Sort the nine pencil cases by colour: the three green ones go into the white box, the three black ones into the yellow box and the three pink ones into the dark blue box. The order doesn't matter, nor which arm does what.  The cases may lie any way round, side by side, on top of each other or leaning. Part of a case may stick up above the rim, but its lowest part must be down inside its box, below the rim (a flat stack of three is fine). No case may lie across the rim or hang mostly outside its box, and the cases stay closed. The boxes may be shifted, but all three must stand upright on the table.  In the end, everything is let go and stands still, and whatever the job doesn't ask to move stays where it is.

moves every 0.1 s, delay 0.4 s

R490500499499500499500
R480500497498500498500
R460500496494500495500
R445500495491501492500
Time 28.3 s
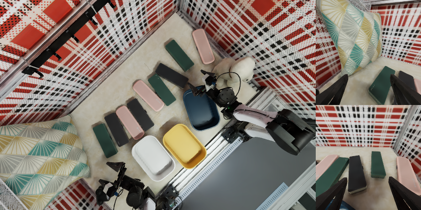C588 R546693293434526571573498569088 L431683173409501541540493591088

R434503494486503488500
R433510493481504483500
R434518492477505479500
R438524490475506475500
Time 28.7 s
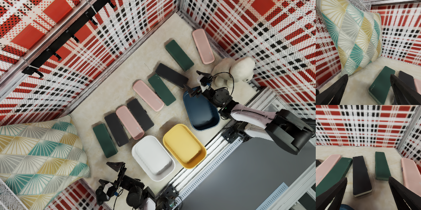C588 R537692291432528568570497571088 L431683173409501541540493591088

R440528488475506473500
R443530485475505472500
R447533483476504473500
R451536482478504474500
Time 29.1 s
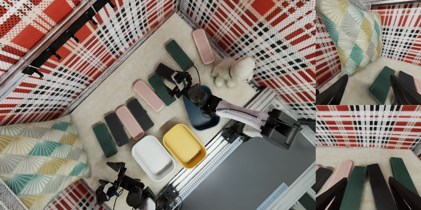C588 R509688290434543561568501573088 L431683173409501541540493591088

R464544482482504477500
R476549482485503480500
R496549484488502483500
R504540489492502488500
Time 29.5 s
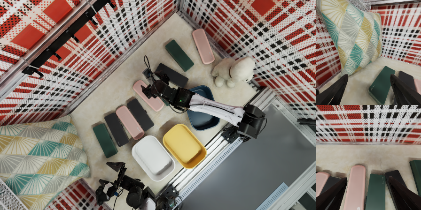C588 R482689288444565551569503572088 L431683173409501541540493591088

R509525492495502492500
R504511495497501497500
R501506496
R501505496
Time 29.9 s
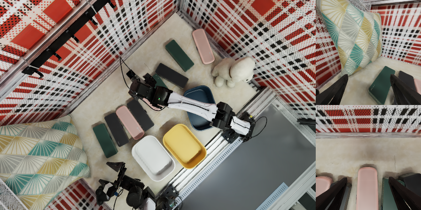C588 R471701285455579543571502571088 L431683173409501541540493591088

R501505497
R501505497
R501505497
R501505498
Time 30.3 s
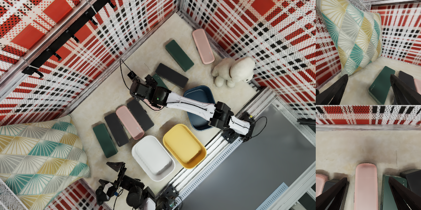C588 R472704284458581541571501570088 L431683173409501541540493591088

R500504498
R500504498
R500503498
hold
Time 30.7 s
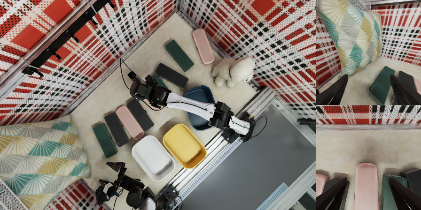C588 R472704284459582540571501570088 L431683173409501541540493591088

hold
hold
hold
R499510500
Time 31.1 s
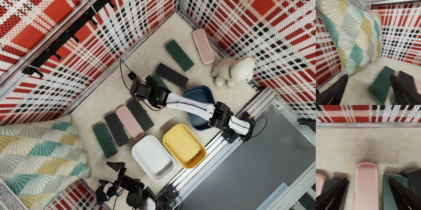C588 R473705284460582540571501570088 L431683173409501541540493591088

R499521498501501500500
R498532498
R498538498
R496532501
R495523504502502502500
R494510505502502503500
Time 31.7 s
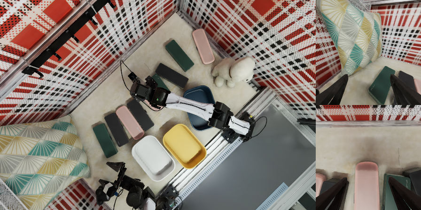C588 R473708283460583540571501570088 L431683173409501541540493591088

R495504505503501503500
R497500505503501503500
R498499504502501502500
R499498504
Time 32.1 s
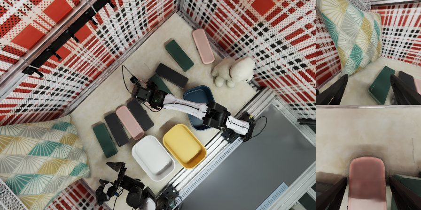C588 R473720282462584538571500570088 L431683173409501541540493591088

R499497504
R499497504
R499497504
R500498503
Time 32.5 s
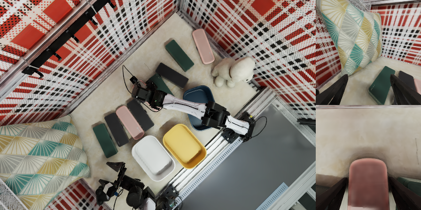C588 R472721282461583539571501570088 L431683173409501541540493591088

R500498503
R501499502501501500470
R501500501501500500470
R501500501500500500484
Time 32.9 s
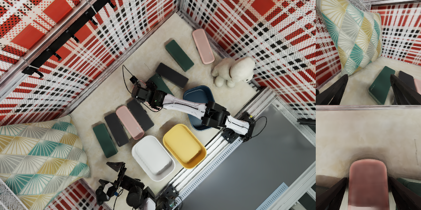C588 R472720282460583540572501570088 L431683173409501541540493591088

R501500501500500500484
R501500501500500500484
R501489501 L506503510497502497500
R501479500 L512505520494504494500
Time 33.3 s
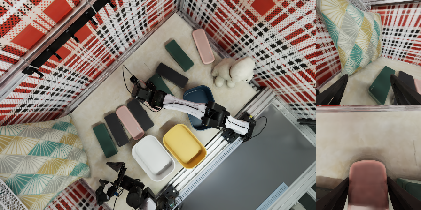C588 R472720283460582541572501569074 L431683173409501541540493591088

R502456500500501500490 L522509539486509485500
R502433500500502500490 L528513552479512477500
R513414498501505501490 L532522555471515468500
R526405495501508503490 L534539549462516462500
R554424489500510501490 L537556542454517458500
R572442484500512501490 L544559541452520455500
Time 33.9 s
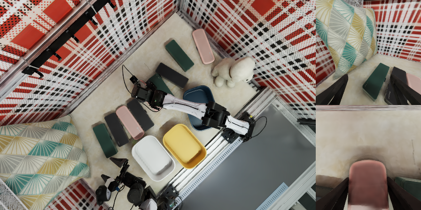C588 R473718283462583540572500569074 L436681182412508548547495588088

R583467482500514501490 L550560543452522454464
R578478485501516504490 L554560539453522454464
R572484487502516506490 L552563527458519460479
R570484489502517508490 L550564516463516465500
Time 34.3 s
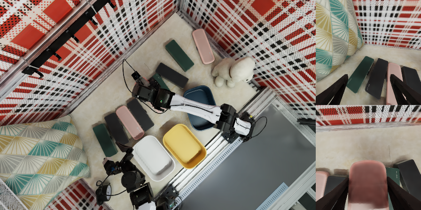C588 R482698281465583543577499564074 L442680203428542555561501579088

R570482490503517508490 L539556499473510476500
R571482490503516508490 L528543492482505484500
R571484491503515508490 L518525488490502491500
R572488491503514506490 L510511493495501495500
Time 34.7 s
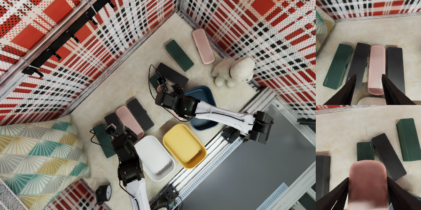C588 R511697275476585547585496552074 L453693224463582544578502562052

R561496493502512505490 L507508496497500497500
R552503496502510504490 L506508495496500497500
R533510499501507502490 L506507495496500498500
R518511501501504502490 L506507495496500498500
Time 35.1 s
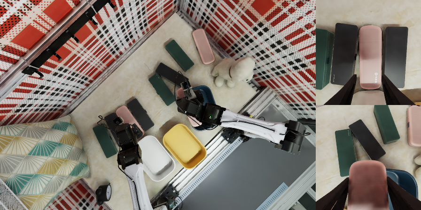C588 R536696269480584551592498540074 L459704224478593531582500557051

R503503504502503503490 L505507497497500498500
R499496505502502504490 L503506498
R497492505502502504490 L501503499
R499492504501502503490
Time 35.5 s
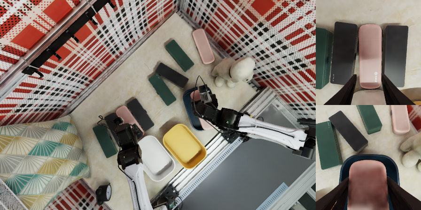C588 R553700266483583553595498533075 L460704223479593530582500557051

R501493503
R501493503 L499498501
R501494502 L499498502
R500494501 L499498502
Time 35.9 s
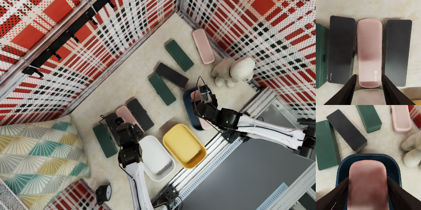C588 R553701266482583553595500532075 L461706222480594527582501557051

R500495501 L499498502
R500497501 L499498501
R500497501 L499499501
R499497501
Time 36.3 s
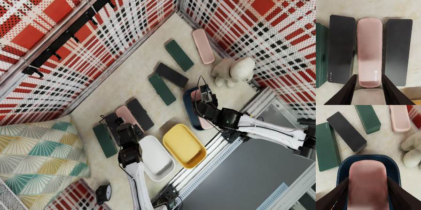C588 R553700267482582554595501531075 L461706222481594527582500557051

R498497500
R498498500
hold
hold
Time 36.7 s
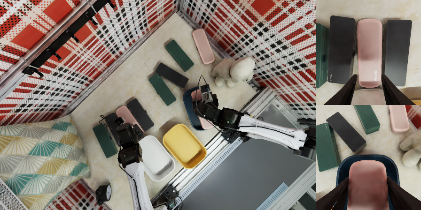C588 R554700267482582554595501530075 L461706222480594527582500557051

hold
R499513501 L500509502
R499526502 L501519502
R499540503 L502527501501500500500
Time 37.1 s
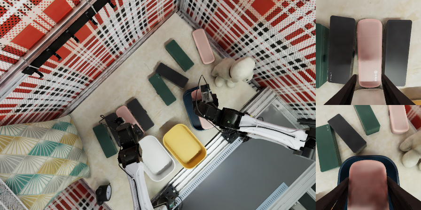C588 R553699267482582554595501530075 L461706222480594528582500557051

R501551502 L503534498
R499545502 L503529497
R496535502 L502519500
R495523502502499503490 L502511500
R496516502 L503508499
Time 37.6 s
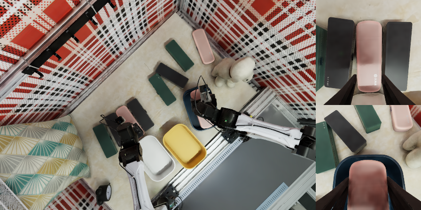C588 R553706267482582554596501530075 L461709224480593529582500557051

R499511501 L504509496
R500509500 L504509495
R503510499 L504509494
R505511498499499497490 L504509494
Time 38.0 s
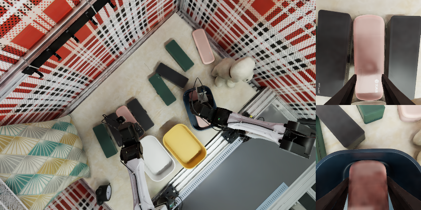C588 R553715268482582554596501529075 L461713224480593530582499557051

R506511498499499497490 L504508495
R505509498499499497490 L503506497
R503505499 L502503498
hold
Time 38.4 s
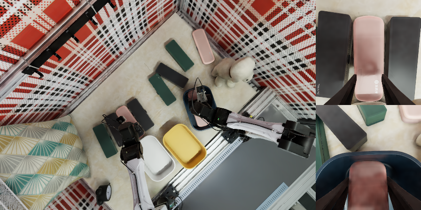C588 R552715268480581555596503529075 L461714224480593531582499557051

hold
hold
hold
hold
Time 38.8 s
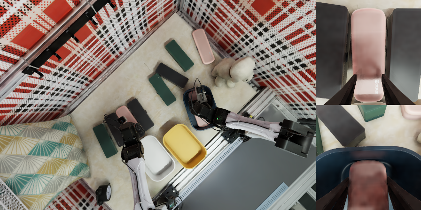C588 R553718268482582555595501530075 L462716223480594529582500557051

L499499500500500500537
L499499500500500500537
L499499500500500500520
hold
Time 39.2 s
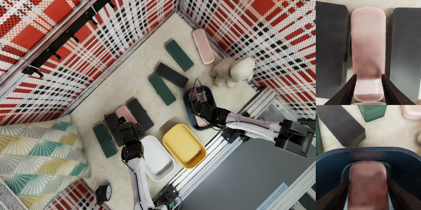C588 R553718268482582555595501530075 L462716223480594529582500557051

hold
hold
L499504500
L500508499
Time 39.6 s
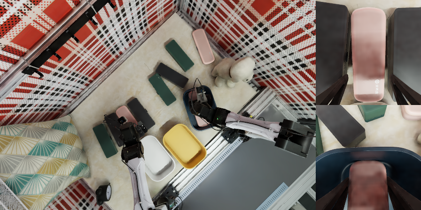C588 R553718268482582555595501530075 L462716223480594529582500557087

L500512499
L500515499
L500513500
L499510500
L499506501
L499504501
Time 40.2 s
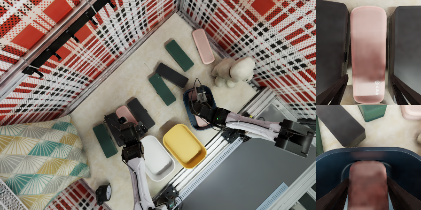C588 R553718268482582555595501530075 L462717223480594529582500557087

L500503500
L500503500
L500504499
L500503499
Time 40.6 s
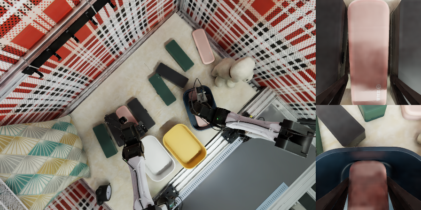C588 R553718268482582555595501530075 L462719223480594529582500557087

L500503499
hold
hold
hold
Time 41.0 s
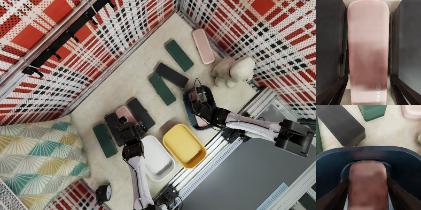C588 R553718268482582554595501530075 L462720223480594529582500557087

hold
R500500500500500500514 L500500500500500500471
R500500500500500500513 L500500500500500500471
R500500500500500500511 L500500500500500500484
L500500499500500500485
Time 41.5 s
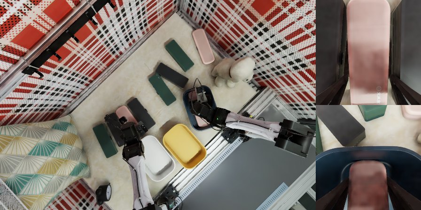C588 R553718268482582554595501530075 L462720223480594529582500557087

L500500500500500500485
hold
R500490500 L499489501
R500480500 L497479503
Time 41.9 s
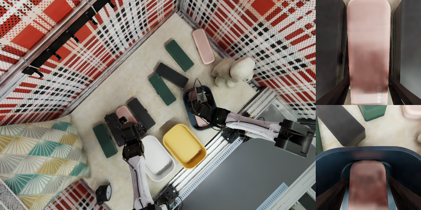C588 R553718268482582554595501530086 L462720223480594529582500557074

R500457500 L497455503
R496435501500499502500 L498433504501502500490
R495428511498499501500 L500413504502503501490
R500434519495499498500 L503400500503504501490
R504463539492498493500 L523414500503506500490
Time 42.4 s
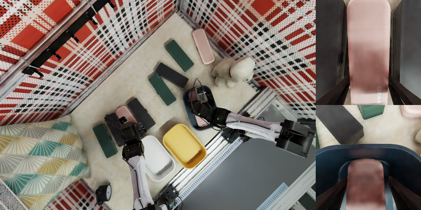C588 R554716267484583554595499530086 L462719223481594528582500557074

R503486552490496491500 L543435499501506500490
R498504563488494491500 L568467500498507499490
R492509567487492493500 L582485505498508498490
R490505570488491496500 L583489508501506499490
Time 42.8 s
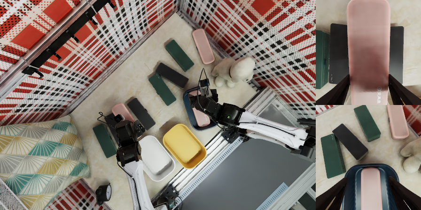C588 R550694274480581554596505528086 L461699227481594530583499556074

R491501571489490498500 L577489509503504500490
R503500569489491498500 L573491510503502500490
R513501566488491497500 L572492512503502500490
R529503557488491497500 L573494515503501500490
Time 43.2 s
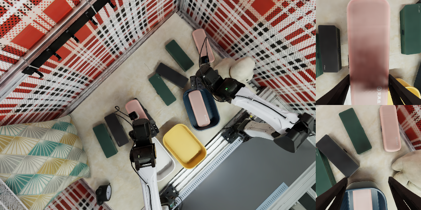C588 R552695297490589544597499524086 L483691229487595530589497546074

R540505549488492497500 L573496518503501501490
R538515532490492497500 L574497518503501501490
R530522522492492498500 L573496517503501501490
R513525508494492498500 L572496516502501501490
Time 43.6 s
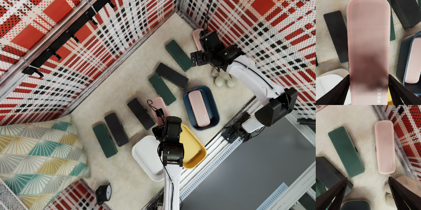C588 R555695324490593535597500526086 L511692232492595531593495537074

R499522503496493500500 L570496515502500501490
R492511501499494501500 L558502511
R492503502501496502500 L546508507500498502490
R492501502501497502500 L523512501499497503490
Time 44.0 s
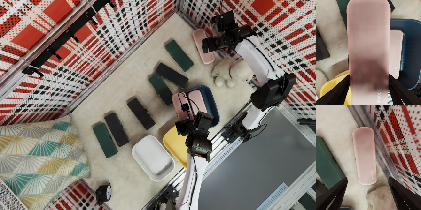C588 R571701338494596527596499527086 L538694238496594533595494530074

R493501500500497502500 L508512501500497503490
R493502500500497501500 L497504499501497503490
R494502500 L495497502502497503490
R495502500 L495493504503497502490
